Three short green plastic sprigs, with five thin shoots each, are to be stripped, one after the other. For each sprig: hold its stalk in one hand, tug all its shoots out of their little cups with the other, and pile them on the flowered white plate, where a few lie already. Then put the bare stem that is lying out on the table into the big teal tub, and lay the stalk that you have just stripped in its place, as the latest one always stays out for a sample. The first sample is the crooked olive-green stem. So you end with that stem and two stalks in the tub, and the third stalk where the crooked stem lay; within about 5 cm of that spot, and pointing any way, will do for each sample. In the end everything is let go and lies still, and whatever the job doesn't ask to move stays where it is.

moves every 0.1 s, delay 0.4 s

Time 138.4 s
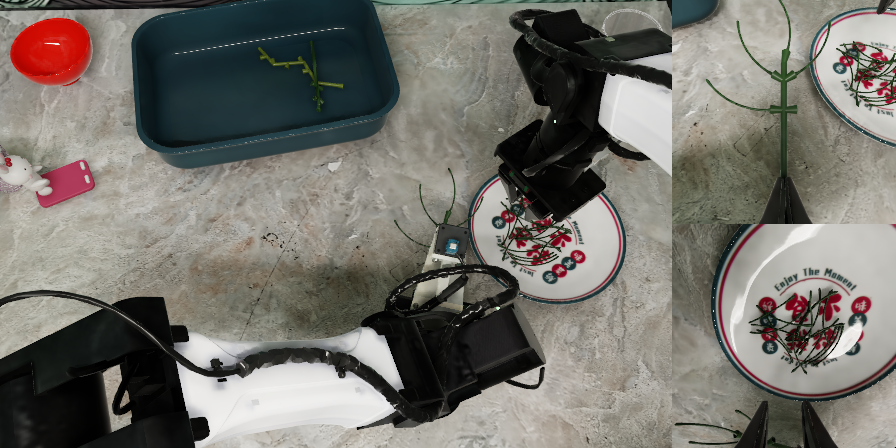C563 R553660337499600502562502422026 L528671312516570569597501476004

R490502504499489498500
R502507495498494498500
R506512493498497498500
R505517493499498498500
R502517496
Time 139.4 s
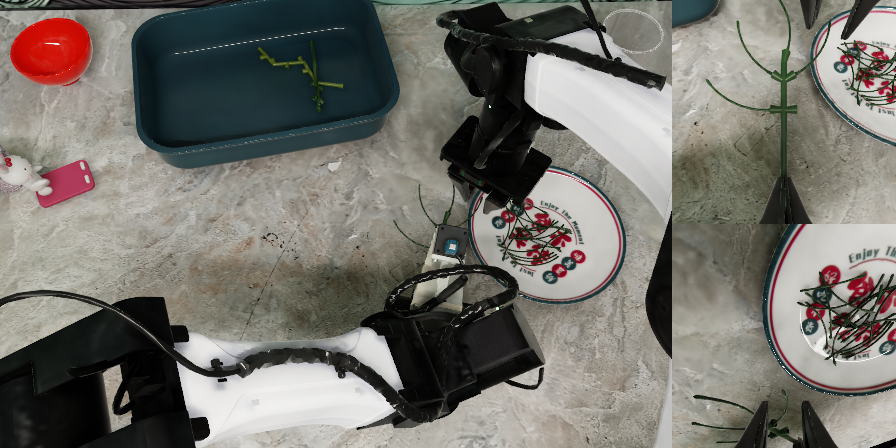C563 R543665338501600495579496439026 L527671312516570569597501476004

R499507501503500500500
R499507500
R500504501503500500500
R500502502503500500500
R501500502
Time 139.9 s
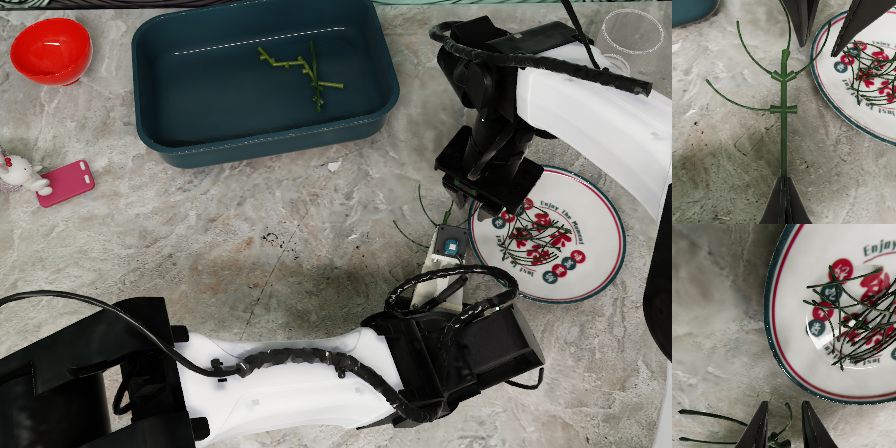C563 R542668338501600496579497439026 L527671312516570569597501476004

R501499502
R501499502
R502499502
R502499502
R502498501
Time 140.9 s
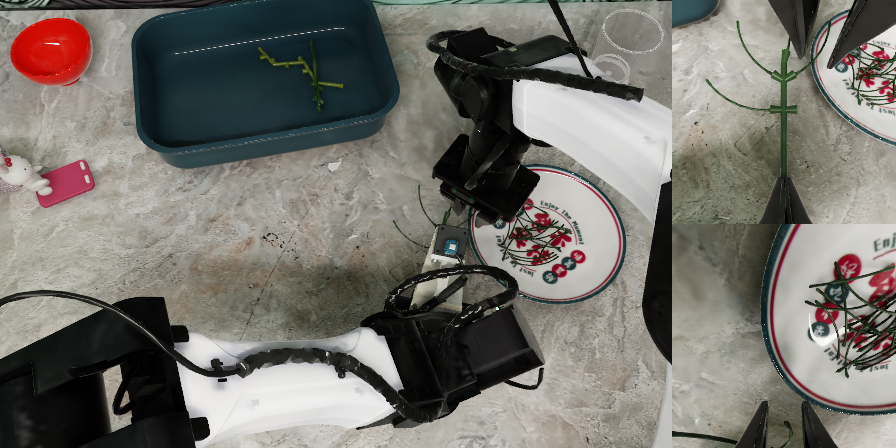C563 R542669338501600498580498440026 L527671312516570569597501476004

hold
R501500499500500500475
R502500498500500500475
R502500498500500500491
R502500499
R506500500
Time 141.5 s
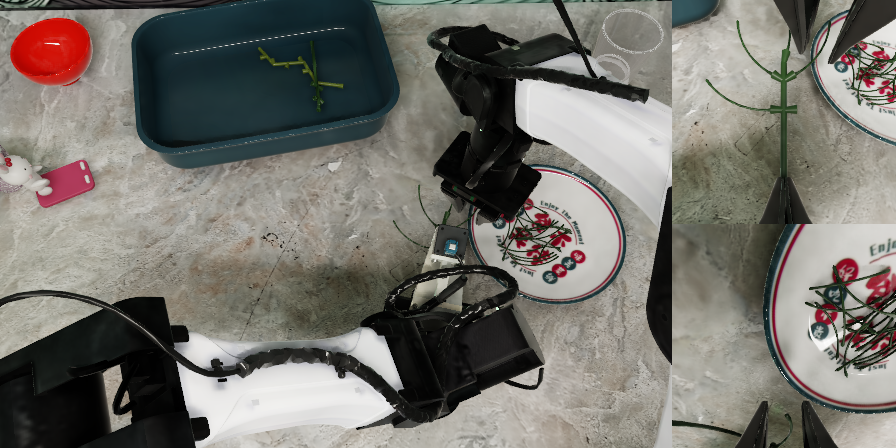C563 R542669338501600498580498439010 L527671312516570569597501476004

R509499501
R513499502
R517498503
R522498504
R525498505
R531504497
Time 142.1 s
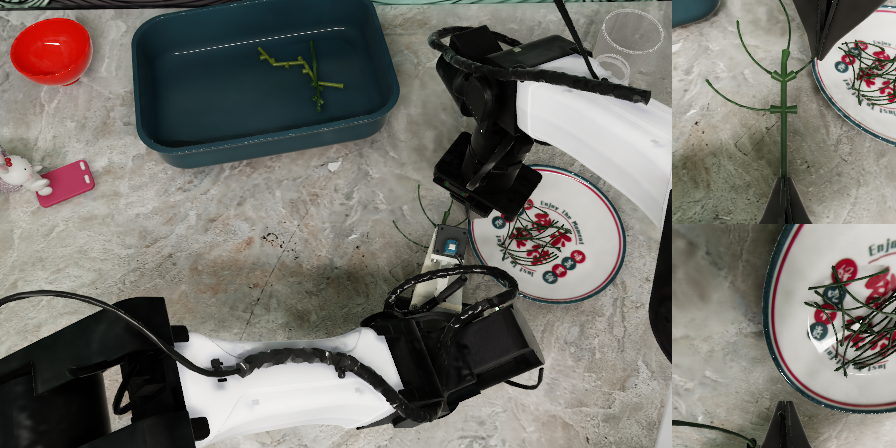C563 R542669338501600499580499439003 L527671312516570569597501477004

R536511489
R528510488
R526511493
R523512497502497501498
R521513496501497501498
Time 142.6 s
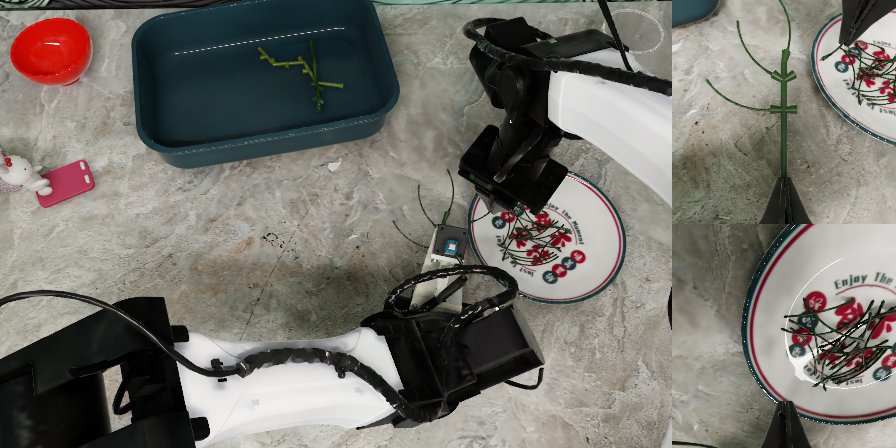C563 R554670336501600497578497438003 L527671312516570569597501477004

R518511498
R510508502502497501498
R504506503502497501498
R501504502501498500514
R501504503501498500514
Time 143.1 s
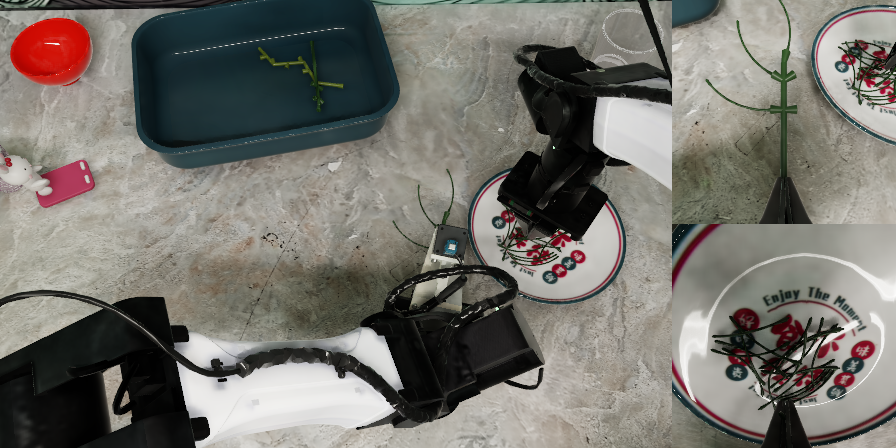C563 R562674333501600497578497438003 L527671312516570569597501477004

R494493505500491500511
R488482508500484500500
R482472512500478500510
R477467515500474500510
R473473512497472500506
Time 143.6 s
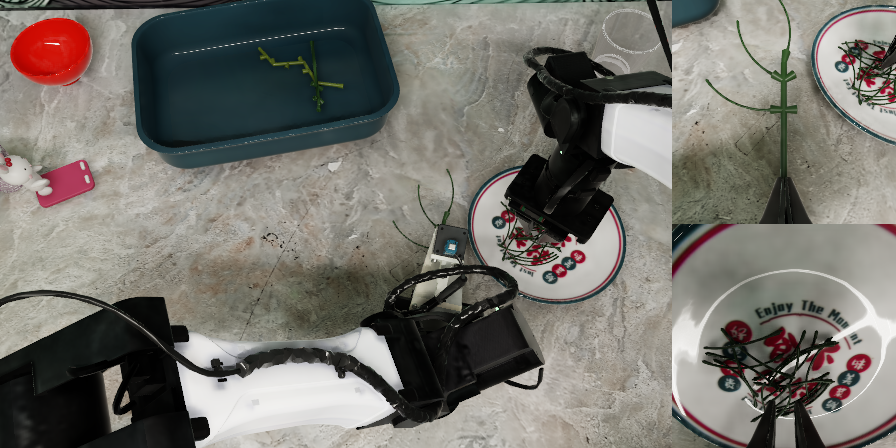C563 R563674333501600499580498439016 L527671312516570569597501477004

R472482509495472499500
R469495509493472498500
R467504508492472497500
R466506510492472498500
R466506512493472498500
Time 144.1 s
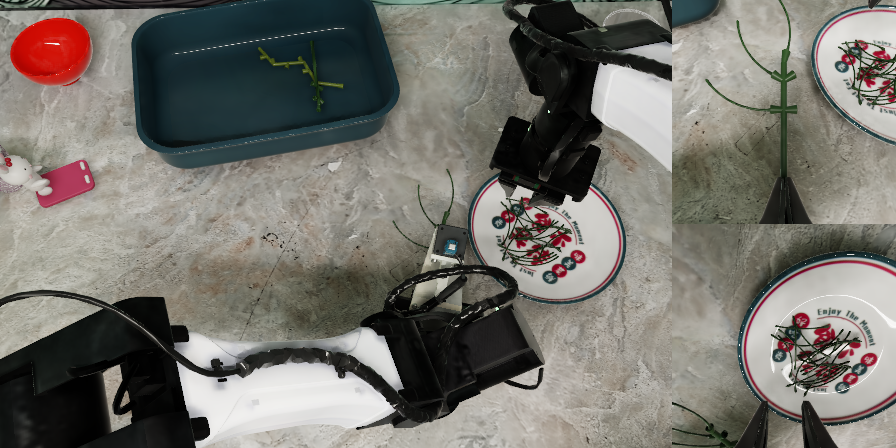C563 R553659342500600506593502464026 L527671312516570569597501477004

R468505513494473498500
R470505511494475498500
R480507504494481498500
R493513498494488498500
R505517493494493498500
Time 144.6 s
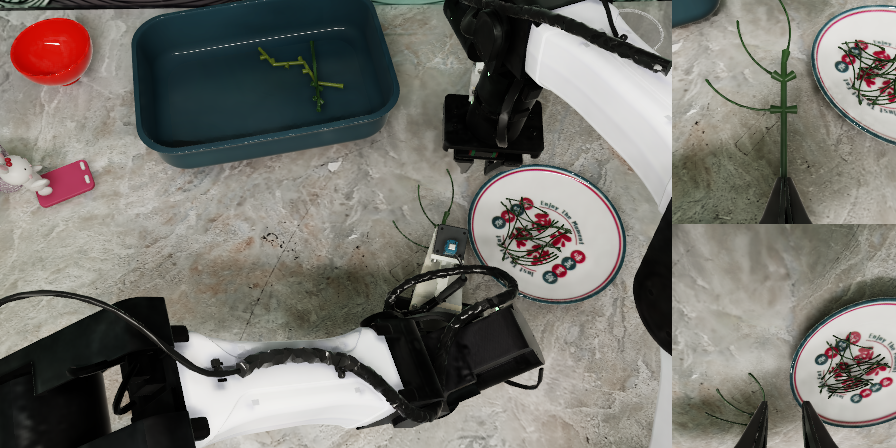C563 R538656350500600504600500499026 L527671312516570569597501477004

R506522493494496498500
R504525492495497499500
R502522495498498500500
R501518497
R499511499
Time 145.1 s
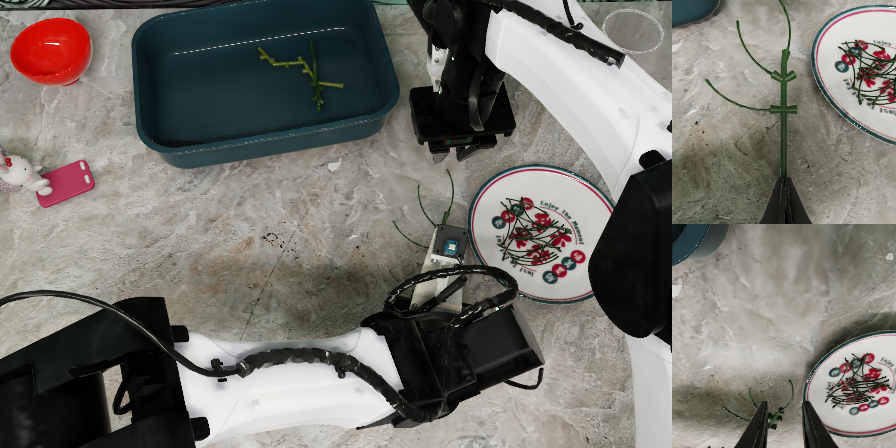C563 R535659349502600500599498512026 L527671312516570569597501477004

R498504502503498502500
R498502503503499502500
R499504502
R500506500
R500507499
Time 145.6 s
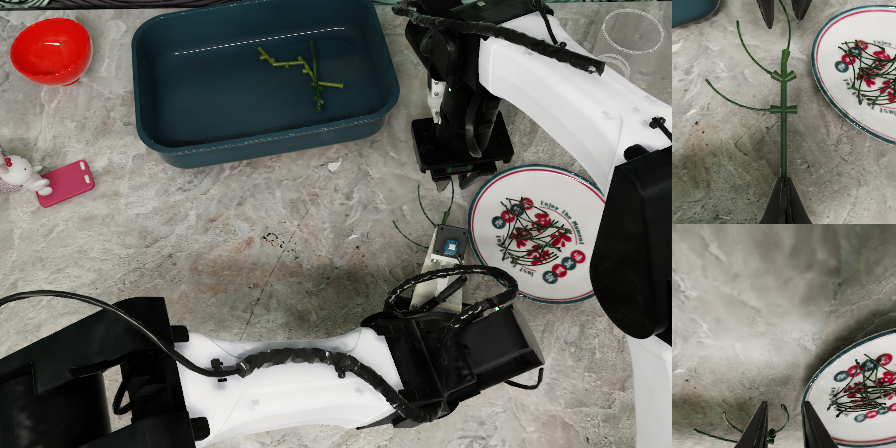C563 R536666346503600498599497512026 L527671312516570569597501477004

R499504500
hold
R499498502
R499498501
hold
